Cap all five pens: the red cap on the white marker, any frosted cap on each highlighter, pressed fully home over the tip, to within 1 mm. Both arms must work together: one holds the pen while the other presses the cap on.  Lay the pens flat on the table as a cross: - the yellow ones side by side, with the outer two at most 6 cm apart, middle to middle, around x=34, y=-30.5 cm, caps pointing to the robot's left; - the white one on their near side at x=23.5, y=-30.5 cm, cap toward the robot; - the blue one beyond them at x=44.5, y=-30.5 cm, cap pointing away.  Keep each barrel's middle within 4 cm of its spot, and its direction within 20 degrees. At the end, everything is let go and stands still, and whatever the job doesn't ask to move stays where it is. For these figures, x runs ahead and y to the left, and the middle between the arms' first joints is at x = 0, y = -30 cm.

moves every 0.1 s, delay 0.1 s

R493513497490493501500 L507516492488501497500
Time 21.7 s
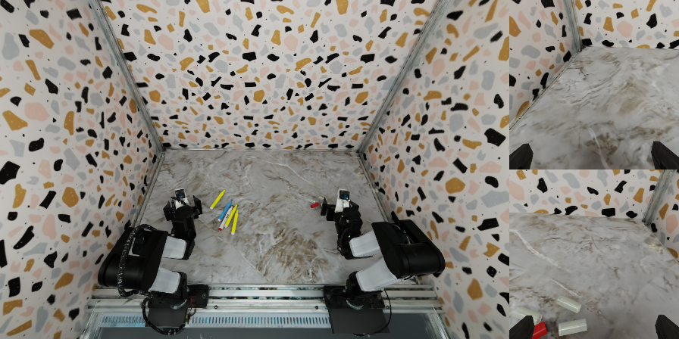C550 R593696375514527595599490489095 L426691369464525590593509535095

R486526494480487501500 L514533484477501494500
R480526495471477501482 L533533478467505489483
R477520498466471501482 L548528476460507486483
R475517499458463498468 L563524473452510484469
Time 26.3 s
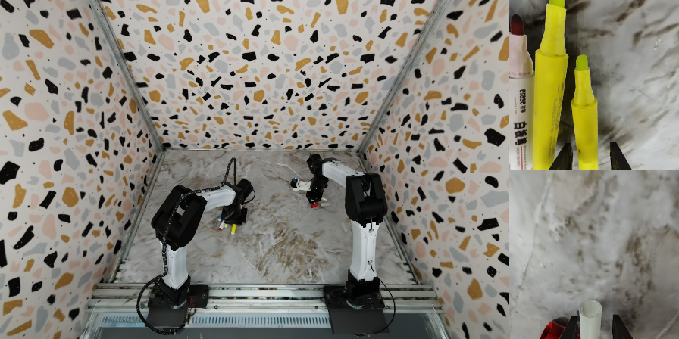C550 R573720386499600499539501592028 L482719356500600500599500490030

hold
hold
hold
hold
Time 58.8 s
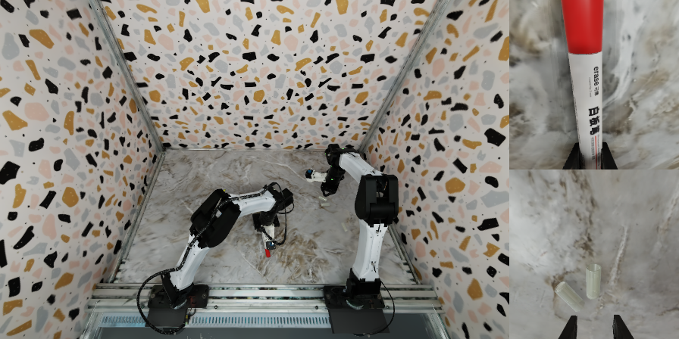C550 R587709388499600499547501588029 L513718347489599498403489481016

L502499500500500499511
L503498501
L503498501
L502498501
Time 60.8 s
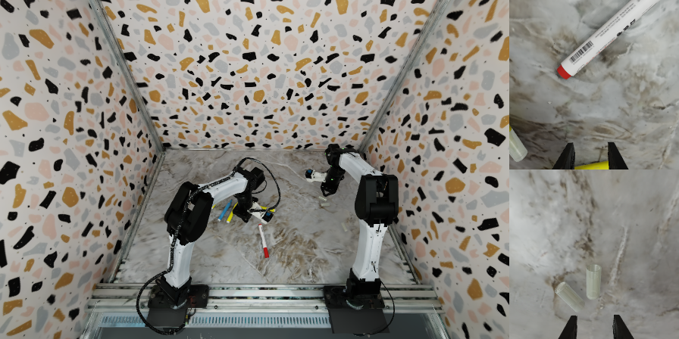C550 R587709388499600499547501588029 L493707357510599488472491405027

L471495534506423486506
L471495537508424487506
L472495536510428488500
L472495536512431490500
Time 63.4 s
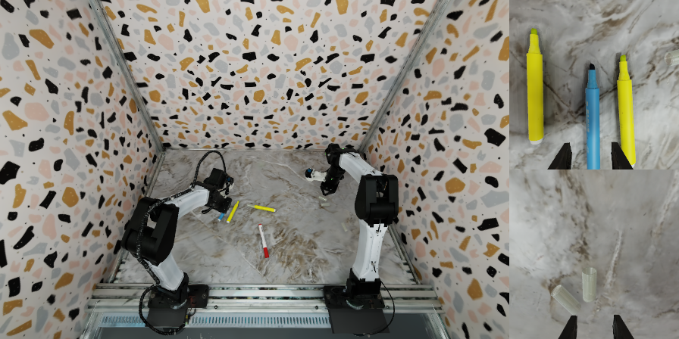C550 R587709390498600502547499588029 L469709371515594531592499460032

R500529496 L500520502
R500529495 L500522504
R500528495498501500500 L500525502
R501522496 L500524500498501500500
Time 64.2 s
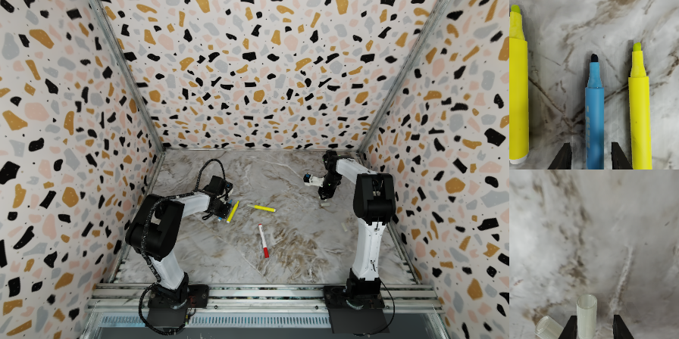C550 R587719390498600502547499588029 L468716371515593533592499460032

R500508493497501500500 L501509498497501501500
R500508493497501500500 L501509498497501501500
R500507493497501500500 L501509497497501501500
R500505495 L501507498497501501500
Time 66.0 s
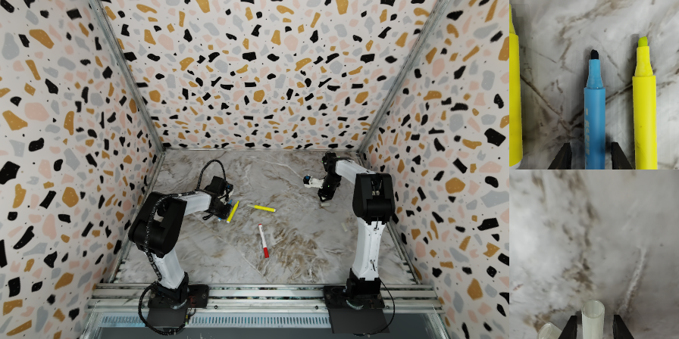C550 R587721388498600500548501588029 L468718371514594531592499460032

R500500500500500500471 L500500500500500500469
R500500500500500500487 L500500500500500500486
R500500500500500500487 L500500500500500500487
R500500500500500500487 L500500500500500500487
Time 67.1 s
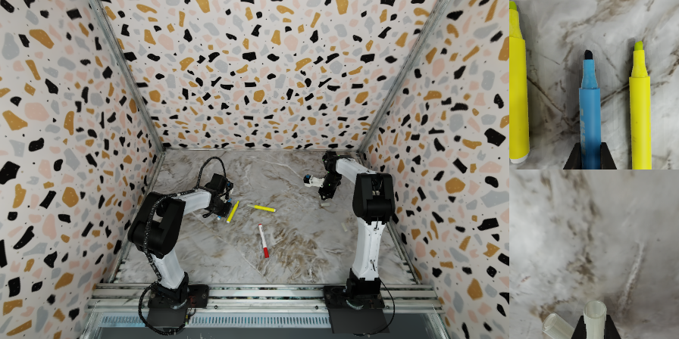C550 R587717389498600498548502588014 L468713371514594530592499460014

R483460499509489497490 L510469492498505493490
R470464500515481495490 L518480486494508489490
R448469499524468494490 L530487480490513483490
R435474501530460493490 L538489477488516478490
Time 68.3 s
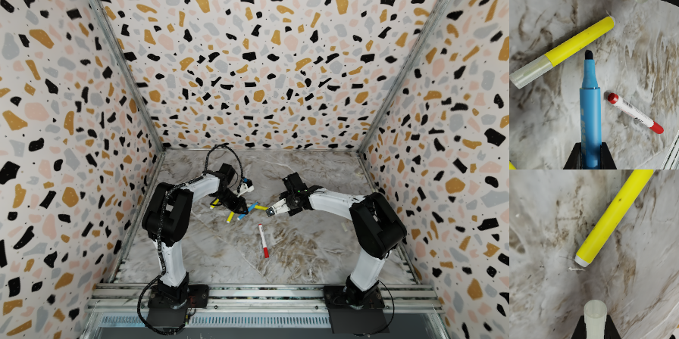C550 R531711374470587540453450573014 L497704362560578484557444440014

R465471506517487510490 L516493487491506491490
R477472508513493508490 L509494488493503494490
R486474509511497506490 L505494489495502496490
R490475508509498505490 L504495491496501496490
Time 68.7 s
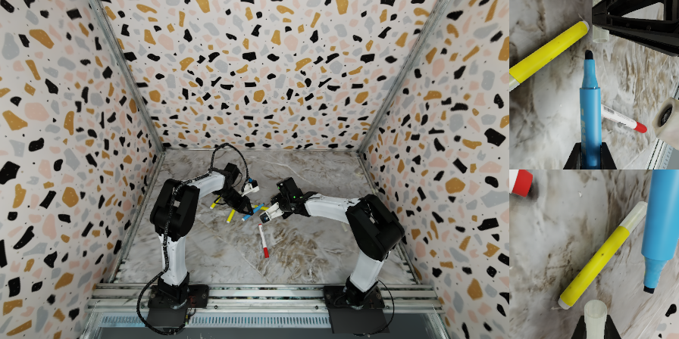C550 R524710373462582542449443565014 L500703360563575478552439441014

R491476508509498505490 L504496492496501497490
R492477508508499505490 L504496492496501497490
R492477508508499505490 L503497493497501497490
R493477508508499505490 L502497495498501498490
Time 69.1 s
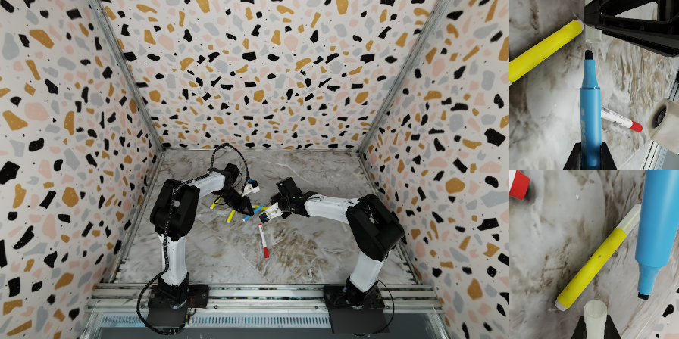C550 R523709373462582543449442564014 L501703359564573476551436442014

R493479507508499504490 L501499497
R495485505505499503490 L500500498
R498494503
hold
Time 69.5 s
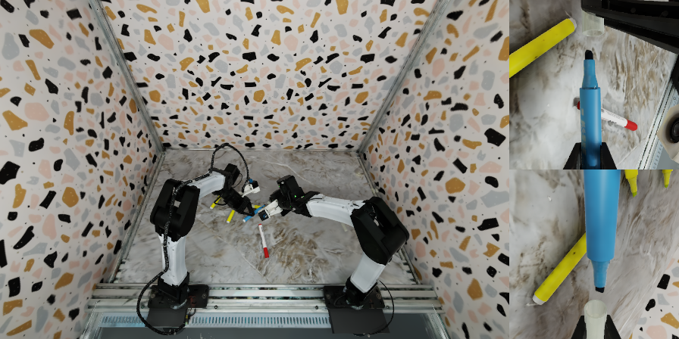C550 R521704375458577548451436559014 L501702359565572475550435443014

R501502501
R501502501
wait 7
R498502500501501499490
R497502501
R496502501
R496502500
R495503499
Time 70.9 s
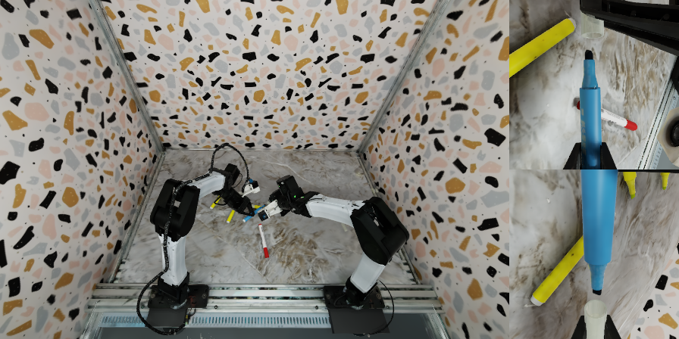C550 R521704375458577548450436558014 L502702359565572475550435443014

R494502498
R493503497
R491502495
R491502495
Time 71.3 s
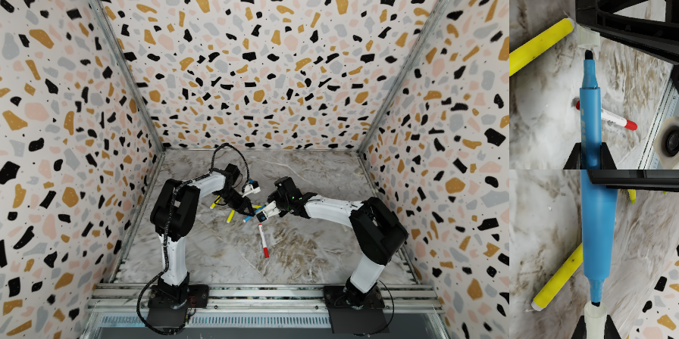C550 R519704373458577548449436558014 L502702358565572475549435442014

R492502496
R491501494 L500500502
R489501492500501500490 L501499503501500499490
R487501490499500501490 L503498505502500499490
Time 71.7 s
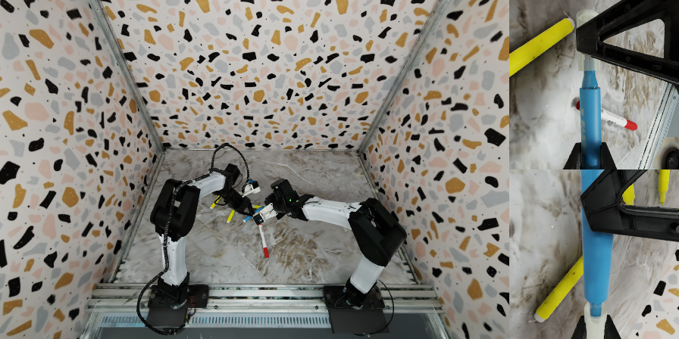C550 R516704371458577548450436558014 L502702358565572475549435442014

R485500488499498501490 L504497507503500498490
R485500488499497501490 L505496509504500497490
R484500487498496502490 L506495510505500497490
R484500488498496502490 L506495510505500497490
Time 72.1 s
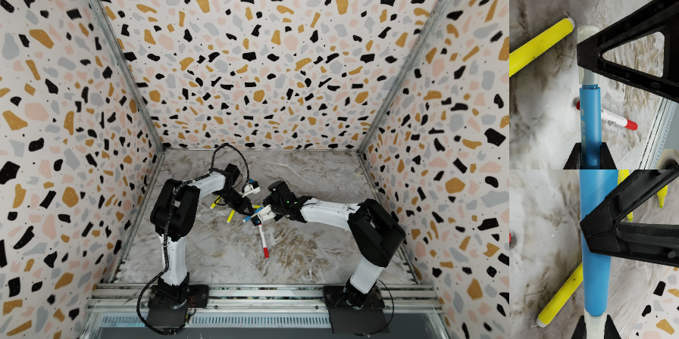C550 R515704370459577549450436559014 L502702358565572475549435442014

R485500488498496502490 L506495510504499497490
R485500488498496502490 L506495510504499497490
R485500488498496502490 L506495510504499497490
R485500488498495503490 L506495510504499497490
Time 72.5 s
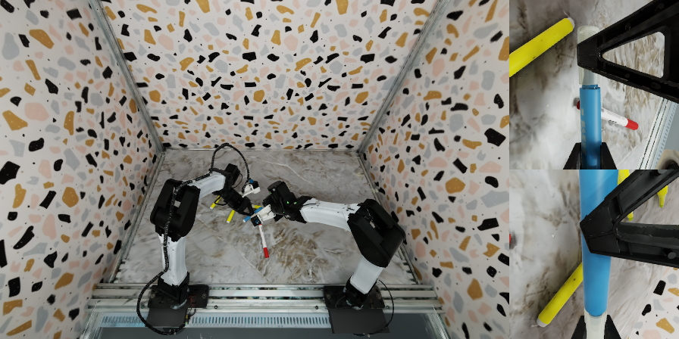C550 R515704370459577549450436559014 L502702358565572475549436441014

R485500488498495503490 L506495510504499497490
R485500489498495503490 L506495510504499497490
R486500489498495503490 L506495510504499497490
R487500490498496503490 L506495510504499497490
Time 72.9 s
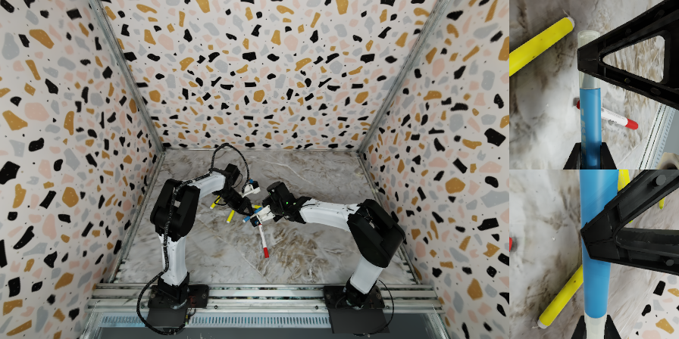C550 R514704369459577549450436559014 L501702358565572475549435441014

R488500491498495503490 L506495510504499497490
R488500491498495503490 L506495510504499497490
R488500491498495503490 L506495510504499497490
R488500491498495503490 L506495510504499497490
R488500491498495503490 L506495510504499497490
R488500491498495503490 L506495510504499497490
R488500491498495503490 L506495510504499497490
R488500491498495503490 L506495510504499497490
R488500491498495503490 L506495510504499497490
R492500494499497502490 L504497506503500498490
R496500497500499501490 L501499502501500499490
R498500498500499500520 L501500501
R500500499500500500520 L500501500500500500490
R502499500500500500517
R513499509501503499500 L498501495
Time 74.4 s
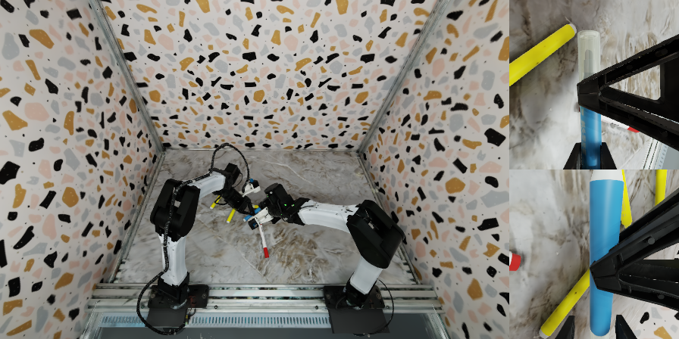C550 R509704365455577545448436557033 L502702360566572477548437440014

R524495516501506498500 L496501493497500502490
R531492519502506498500 L494502492497499502490
R546493519499508495500 L495504508501489507490
R558493515496508492500 L496506523506479511490
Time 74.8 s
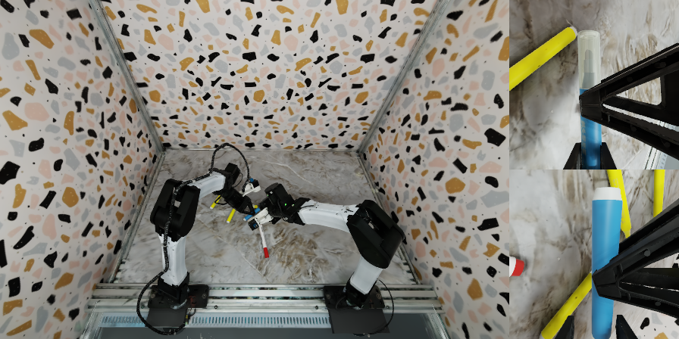C550 R512704367455577544449436558033 L502703360566572478550436441014

R572497512491512488500 L500506545513465521490
R581503510487514485500 L503503561518455529490
R590508510483518482500 L509502572519449537490
R595508510480519481500 L509502578518445542490
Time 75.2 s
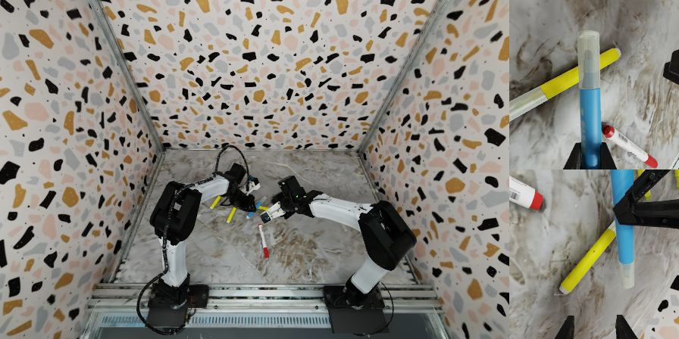C550 R530704370466585540451448570033 L505706369549587503579458456014

R600507510477521481500 L512504582516448539490
R604511507473521481500 L506514572510451536490
R604518503470521482500 L495521550505463527490
R602521497468520483500 L489520533504475519490
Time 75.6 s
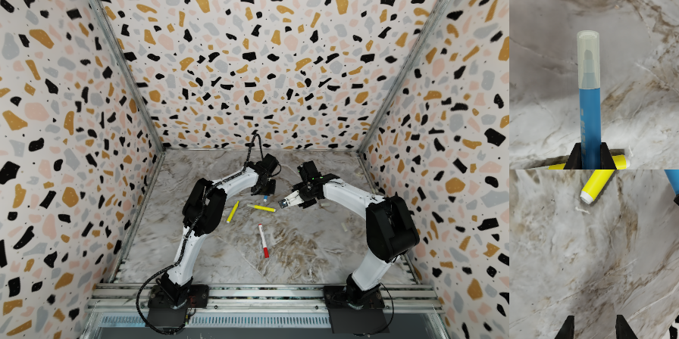C550 R556703379483594529463467587033 L520708394517594530598486488014

R592518493470517486500 L480517514502485513490
R584514492472515488500 L482513508503491509490
R567511490478512490500 L485513505503494507490
R555508488482509491500 L487517504503495507490
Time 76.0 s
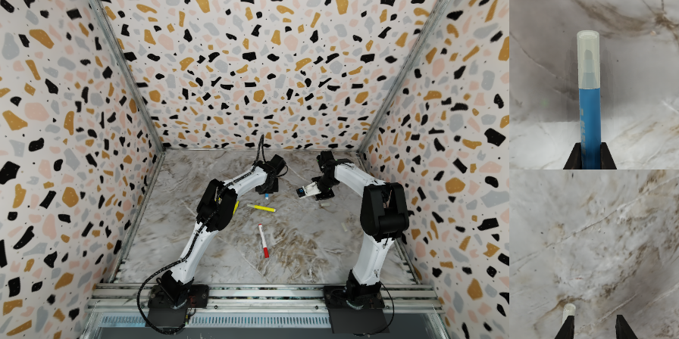C550 R577707384492599511478488597033 L518712396508595531600493498014

R539506483486505492500 L487518504502496507490
R530504482489503493500 L488517505502496506490
R526503482491503493500 L488514505502497506490
R525503483492503493500 L488512504502497506490
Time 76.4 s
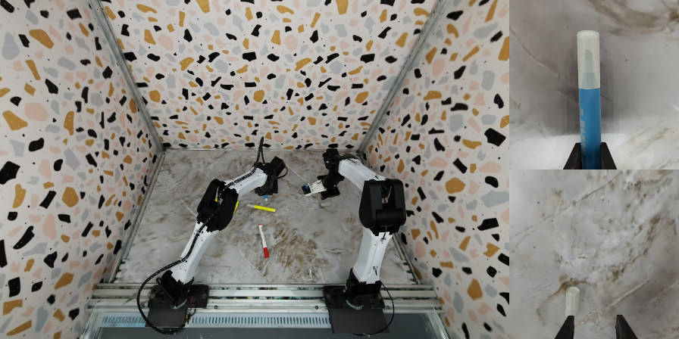C550 R581708384493600506480493598033 L517715396506595531600494499014

R525503484492503493500 L489510504502497506490
R525503484492503493500 L489509504502497506490
R522503486493502494500 L489509504502497506490
R515503489495501496500 L488508504502497506490
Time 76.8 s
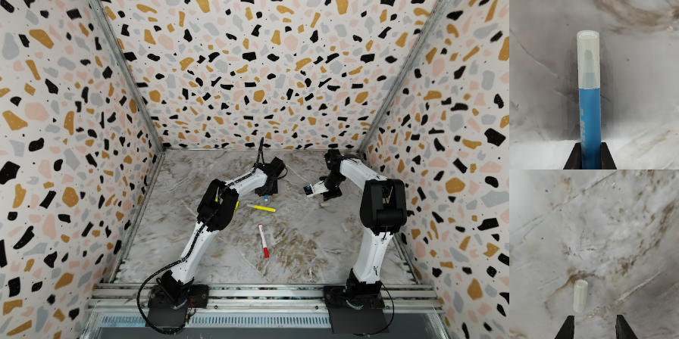C550 R584708382496600503481496598033 L517715396506595531600494499014

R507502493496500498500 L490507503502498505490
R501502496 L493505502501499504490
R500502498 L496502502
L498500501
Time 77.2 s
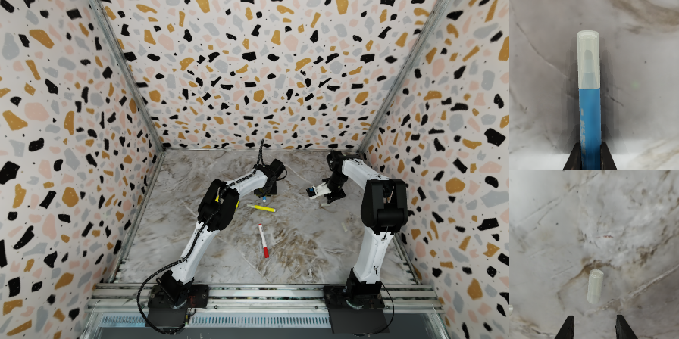C550 R587709379499600498482502598033 L515718397501594533600499501014

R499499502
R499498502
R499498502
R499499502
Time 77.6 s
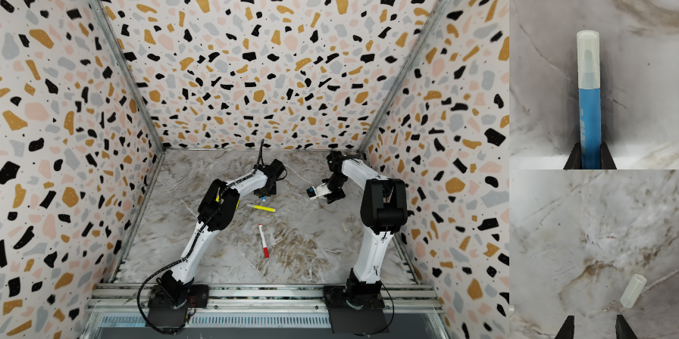C550 R587709379499600498482502598033 L514718397500594533600499501014

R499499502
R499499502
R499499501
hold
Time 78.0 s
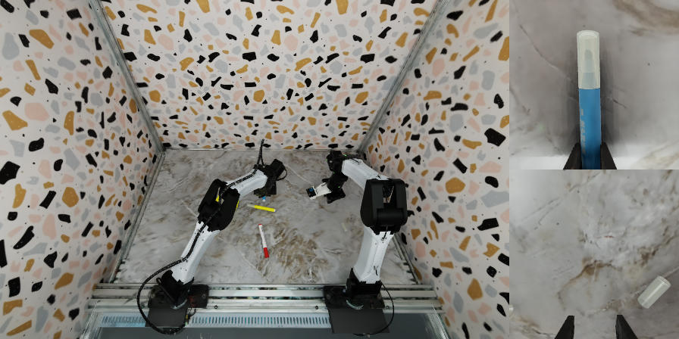C550 R587709379499600498482501598033 L514718397500594533600499501014

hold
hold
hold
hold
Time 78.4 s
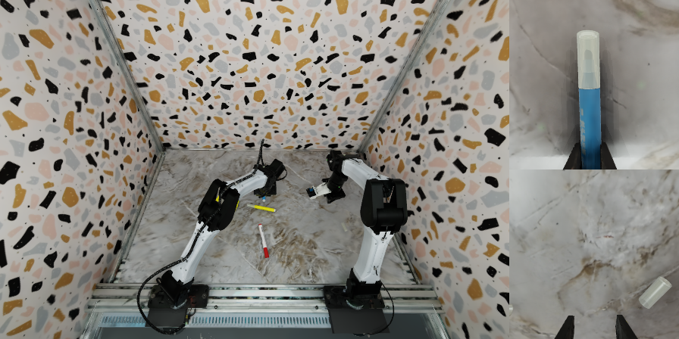C550 R587709379499600498482501598033 L514718397500594533600499501014

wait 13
L500499500500500500514
L500499500500500500512
L500499500500500500511
L501499502
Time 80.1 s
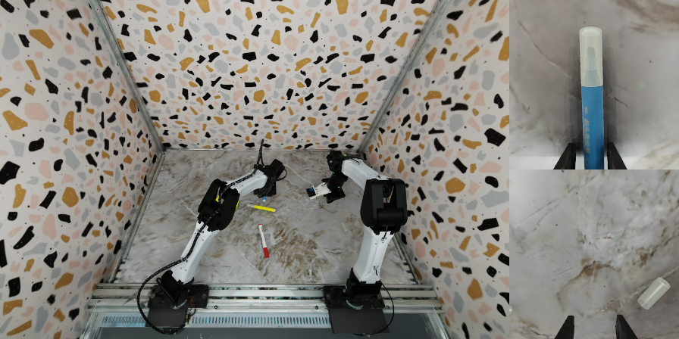C550 R587709380499600498482501598033 L514718396500595532600499501025

L501498502
L501498503
L501494503
L501489502
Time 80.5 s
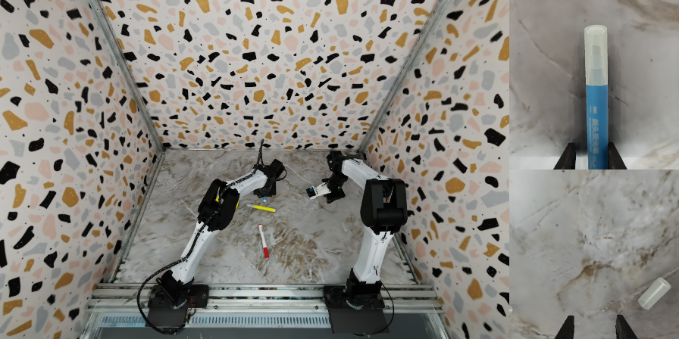C550 R587709379499600498482501598033 L514718396501595532600499501025

L501480502
L500474501
L497469499
L494469496499501500500
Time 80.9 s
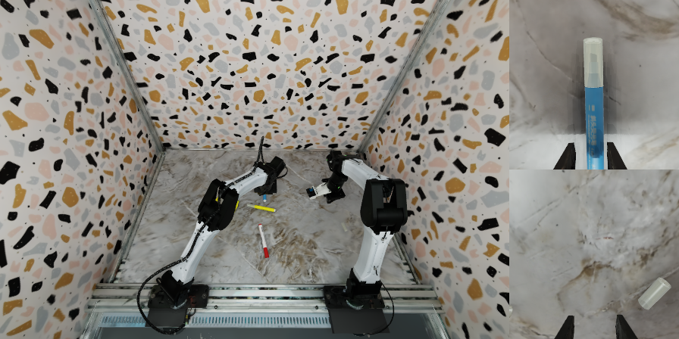C550 R587709379499600498482501598033 L515713397501594533600498501025

L480476482494508500500
L469477472491515499500
L451480458487520500500
L441484451485523501500
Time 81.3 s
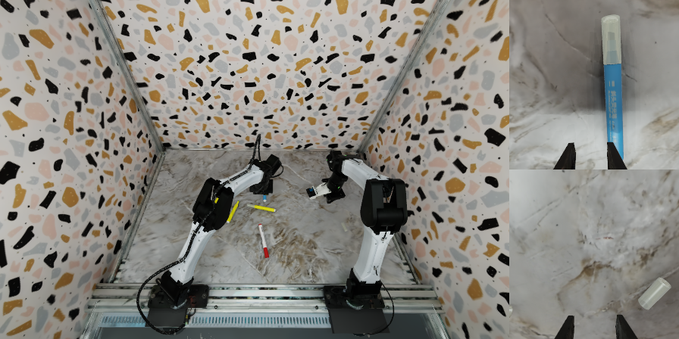C550 R587709379499600498482501598033 L505710390501597523600500492025

L438490448484524502500
L439495446483524503500
L450498454486520503508
L460498461488516502508
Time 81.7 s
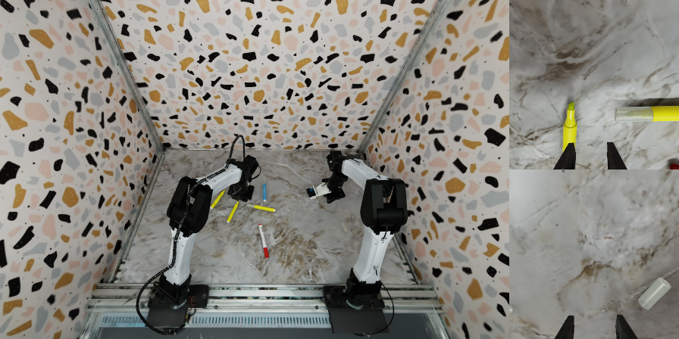C550 R587709379499600498482501598033 L486708378501600508597501476027

L479498474493511501505
L491497482496507500500
L498497488498505499500
L499497490498503499500
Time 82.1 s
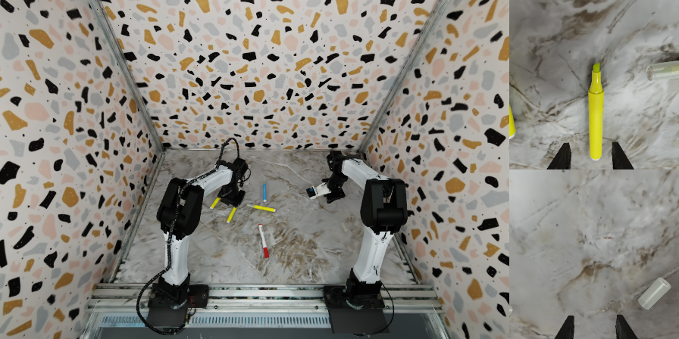C550 R587709379499600498482501598033 L479708373500600501594501467033

L500497490
L500496491
L500496492
L500497495
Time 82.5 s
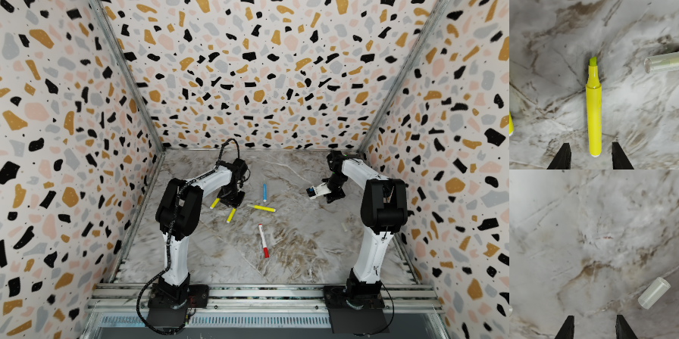C550 R587709380499600499482501598033 L479707371500600500594500465033

L500500497
L499502498
L500502499
hold
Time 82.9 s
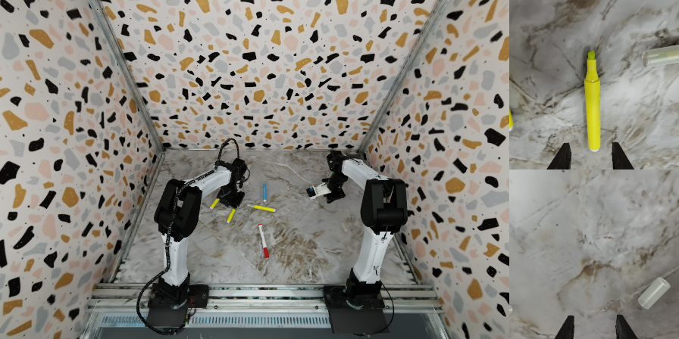C550 R587709380499600499482501598033 L479707370501600500594499465033

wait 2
R500500505499508500500
R499500510499516500500
R498500524498526500500
R498502535498533500500
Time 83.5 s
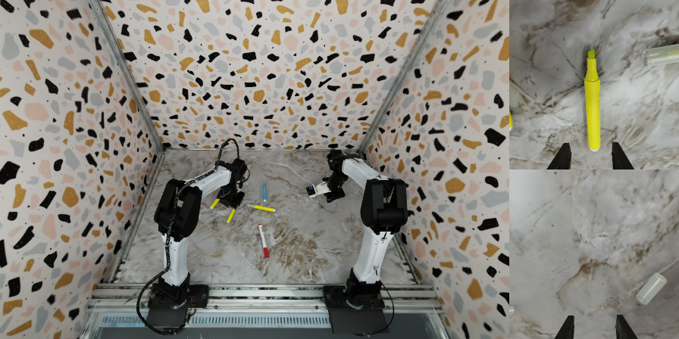C550 R587706382498600501492499600033 L479707370501600500594499465033

R497509538496533500500
R497512533495532500500
R498511521495523500500
R498510512496515500500
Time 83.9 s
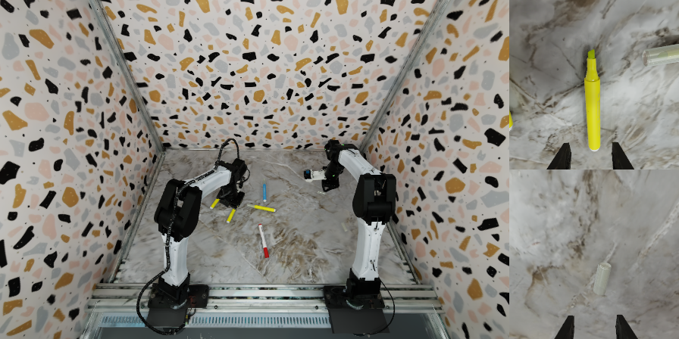C550 R586706396498600503521497598033 L479707370501600500594499465033

R498510501496508500500
R499510500496505500500
R499511500496503500500
R498511501497502500500
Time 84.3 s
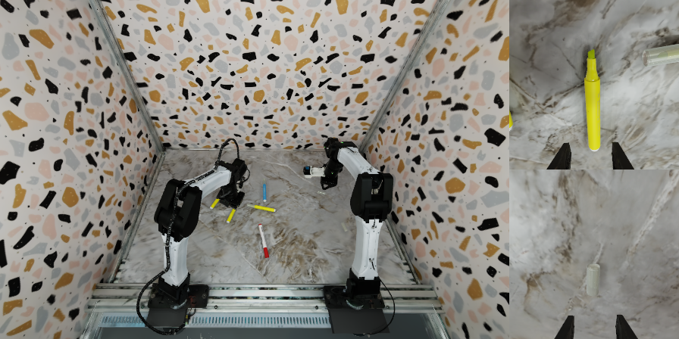C550 R586706396498600502526498596033 L479707370501600500594499465033

R498511501497502500500
R498511501497501500500
R499510501
R499506501
